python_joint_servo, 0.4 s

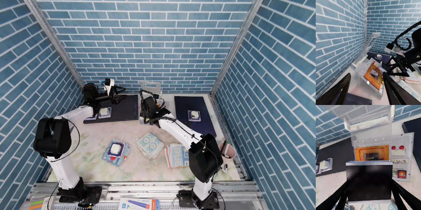R joints 37 107 88 -29 16 39, 429 -35 178, 67 18 -72, -3 -96 -27, 87. L joints -3 115 81 34 67 -5, 502 126 274, 35 -94 0, -93 -34 9, 72. Camera -30 -91 800, 64 1 -77, 3 -100 1
right.servo_j([0.653, 1.862, 1.538, -0.514, 0.274, 0.677])
right.gripper.move(0.087)
left.servo_j([-0.045, 2.015, 1.422, 0.591, 1.172, -0.085])
left.gripper.move(0.072)

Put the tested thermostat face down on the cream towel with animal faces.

right.servo_j([0.582, 1.694, 1.277, -0.133, -0.132, 0.781])
right.gripper.move(0.047)
left.servo_j([-0.010, 1.868, 1.163, 0.840, 1.129, -0.562])
